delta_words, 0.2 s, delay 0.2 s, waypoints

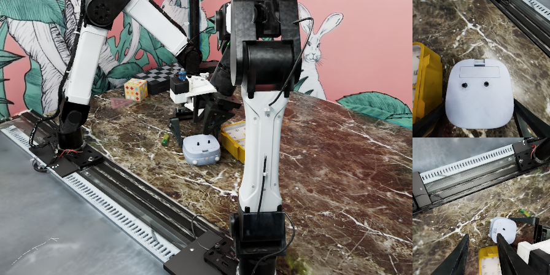R -7 428 774, -42 90 -10, -42 -10 90, 44. L -21 548 901, 18 74 -64, -96 -2 -29, 93. Camera 579, 0 51 86, 100 0 0

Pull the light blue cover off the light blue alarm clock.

R right 0 tipaway 0 close 1 L left 13 up 11 away 42 tipaway 0 open 1
